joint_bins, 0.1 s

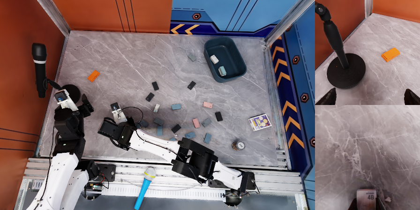R joints 72 137 104 -31 24 41, 238 196 15, 52 25 -81, 43 -90 0, 23. L joints 9 51 15 12 -15 -6, 294 389 132, 84 38 -39, 41 -91 0, 85. Camera 67 18 818, 31 2 -95, 5 -100 0

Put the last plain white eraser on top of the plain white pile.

127 124 128 123 128 127 41 128 128 128 128 128 128 231
